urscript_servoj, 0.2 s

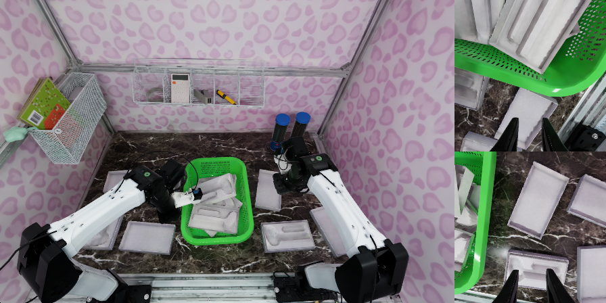R joints 10 76 73 -67 -1 0, 282 -250 207, 32 6 -95, 18 -98 0, 28. L joints -37 86 73 -70 4 33, 217 124 156, 5 -13 -99, -94 -33 -1, 25. Camera -109 -32 876, 64 -4 -77, -5 -100 1
servoj([0.1658, 1.3291, 1.2762, -1.1779, -0.0138, -0.0033]) # right
rq_move(178) # right
servoj([-0.6461, 1.4985, 1.2694, -1.2209, 0.0672, 0.5815]) # left
rq_move(184) # left

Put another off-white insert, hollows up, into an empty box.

rq_move(175) # right
servoj([-0.7963, 1.5744, 1.3685, -1.2153, 0.0632, 0.7102]) # left
rq_move(185) # left
